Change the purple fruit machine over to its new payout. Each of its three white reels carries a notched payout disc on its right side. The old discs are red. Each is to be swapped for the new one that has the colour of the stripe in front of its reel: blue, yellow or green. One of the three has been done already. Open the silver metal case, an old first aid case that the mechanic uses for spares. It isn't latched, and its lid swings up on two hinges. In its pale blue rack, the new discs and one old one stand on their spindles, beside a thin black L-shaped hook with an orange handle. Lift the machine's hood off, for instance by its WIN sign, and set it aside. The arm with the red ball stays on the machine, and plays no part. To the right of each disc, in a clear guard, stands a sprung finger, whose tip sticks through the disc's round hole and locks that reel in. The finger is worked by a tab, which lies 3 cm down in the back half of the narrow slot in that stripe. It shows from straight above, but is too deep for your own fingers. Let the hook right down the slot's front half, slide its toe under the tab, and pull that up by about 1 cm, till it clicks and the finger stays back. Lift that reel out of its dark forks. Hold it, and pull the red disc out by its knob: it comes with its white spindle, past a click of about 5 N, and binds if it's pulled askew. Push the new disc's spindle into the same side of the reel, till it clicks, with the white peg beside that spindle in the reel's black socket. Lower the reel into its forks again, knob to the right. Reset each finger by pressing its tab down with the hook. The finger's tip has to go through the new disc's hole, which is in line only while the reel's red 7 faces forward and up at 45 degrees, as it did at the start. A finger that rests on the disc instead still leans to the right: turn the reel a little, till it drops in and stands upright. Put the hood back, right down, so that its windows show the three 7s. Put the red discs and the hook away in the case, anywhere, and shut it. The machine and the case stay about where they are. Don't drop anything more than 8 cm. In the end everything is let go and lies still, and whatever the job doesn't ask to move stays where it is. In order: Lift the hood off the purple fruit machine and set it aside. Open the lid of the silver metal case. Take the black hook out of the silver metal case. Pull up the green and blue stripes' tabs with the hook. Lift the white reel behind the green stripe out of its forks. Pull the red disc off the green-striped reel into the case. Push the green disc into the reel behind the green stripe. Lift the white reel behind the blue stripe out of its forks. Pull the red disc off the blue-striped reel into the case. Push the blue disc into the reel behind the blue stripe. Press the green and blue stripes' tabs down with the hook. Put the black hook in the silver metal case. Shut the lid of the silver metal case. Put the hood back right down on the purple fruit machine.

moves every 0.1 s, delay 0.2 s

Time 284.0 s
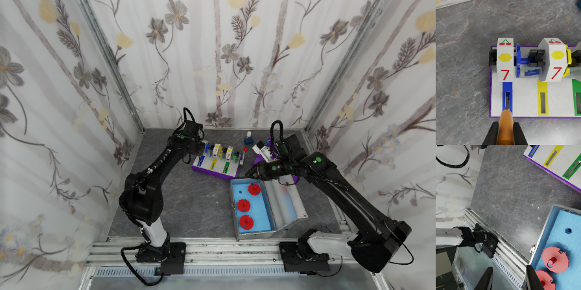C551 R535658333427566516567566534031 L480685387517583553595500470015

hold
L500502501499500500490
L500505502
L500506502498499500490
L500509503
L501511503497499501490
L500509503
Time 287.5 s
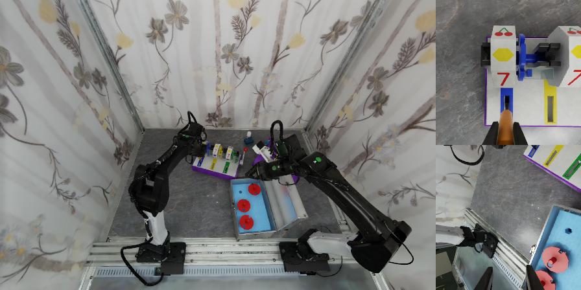C551 R535658333427566516567566534031 L481695389515588546596499470015

L498478495505501498490
L498467492508501498490
L497457489510500497490
L510463485509500497490
L524475481506500498490
L536491479
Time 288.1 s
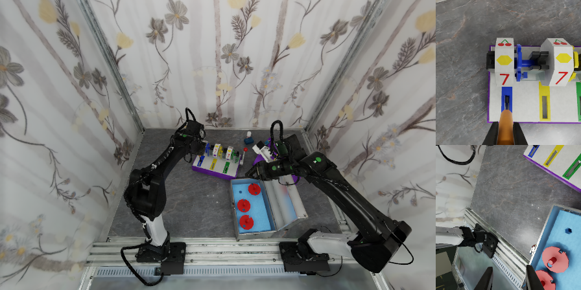C551 R535658333427566516567566534031 L481684388517582554596499471015

L542501479499500500490
L538502482
L524501489499497500490
L525500493500496500490
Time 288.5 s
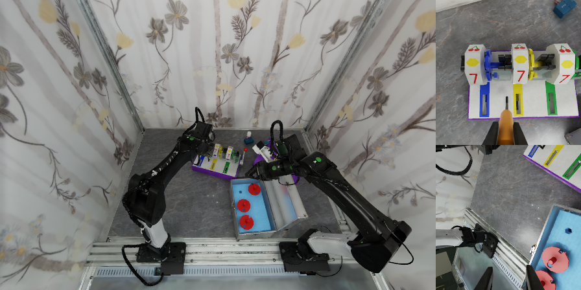C551 R535658333427566516567566534031 L494682382521582554594498467015

L527502493500496500490
L530503492500497501490
L528504491
L520503495499497501490
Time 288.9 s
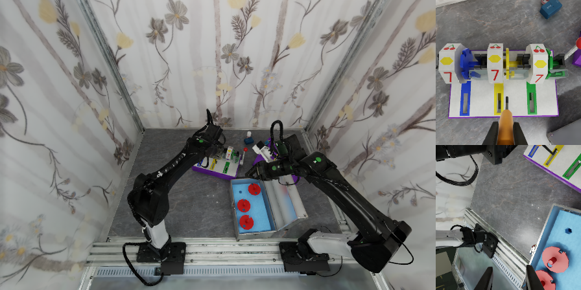C551 R535658333427566516567566534031 L503681379521582554595496468015

L513503497499496501490
L511504498500496502490
L510505497500497502490
L508505497
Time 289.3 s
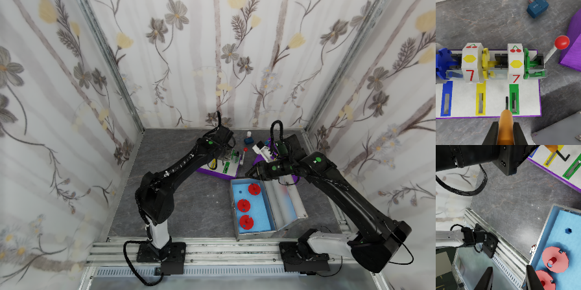C551 R535658333427566516567566534031 L512681376522582553595495469015

L505506499
L503508501499499503490
L503510502499499503490
L504511502499499503490
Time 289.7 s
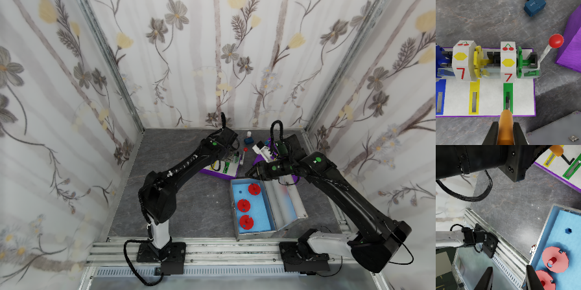C551 R535658333427566516567566534031 L514682375521582553595495469015

L502509500500499503490
L501505500
L500502501
L499502501
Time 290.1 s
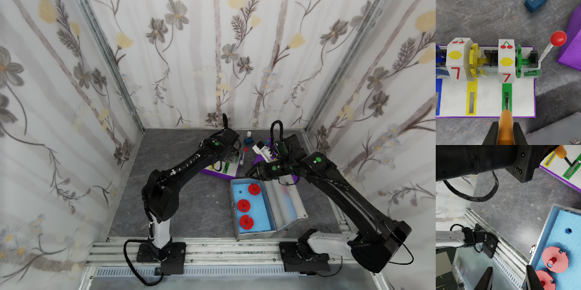C551 R535658333427566516567566534031 L516684376520583551595496470015

L499502501
L500502501
L500502500
L500502500
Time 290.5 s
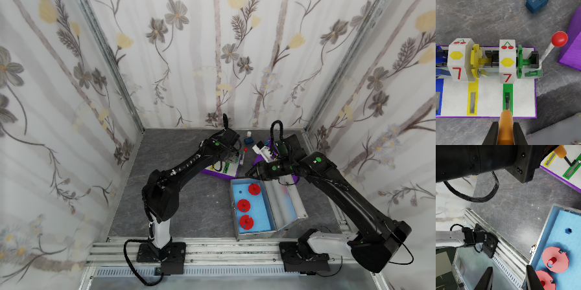C551 R535658333427566516567566534031 L515684376518583552595497470015

hold
hold
hold
L502504500499500500490
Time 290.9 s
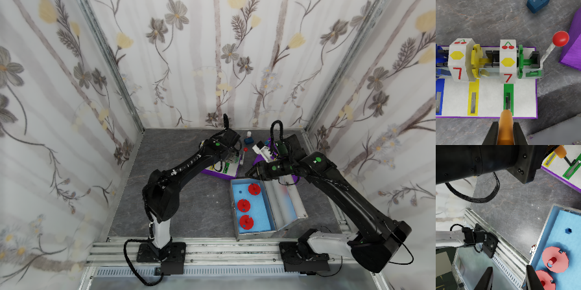C551 R535658333427566516567566534031 L515685376518583553596498471015

L503507501498501501490
L503507501
L504507501
L504504500499501500490
L503503500
L503505501499501500490
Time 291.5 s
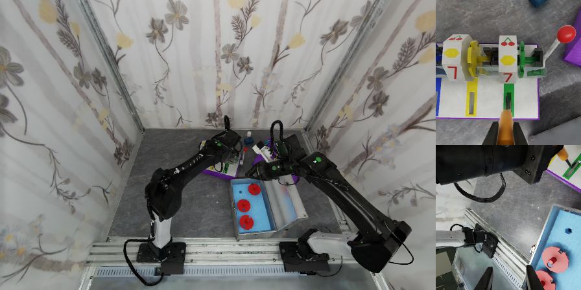C551 R535658333427566516567566534031 L516688376516585551596499471015

L503506502
L503506502499501501490
L503507502
L503507503499500501490
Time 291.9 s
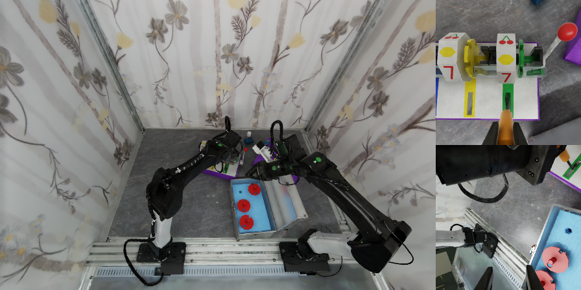C551 R535658333427566516567566534031 L516689376516585550596500470015

L502504503
L502504503499500500490
L502504503
L502504503499500500490
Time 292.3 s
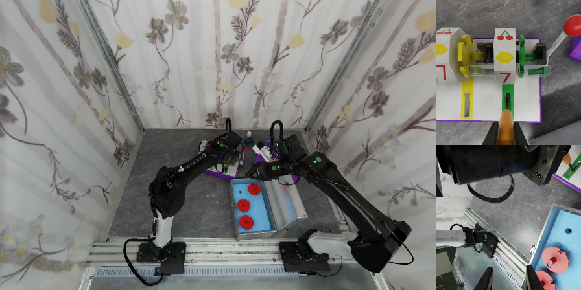C551 R535658333427566516567566534031 L517693377514586548595501470015

L502506503
L502509503498500501490
L501509502
L501505501
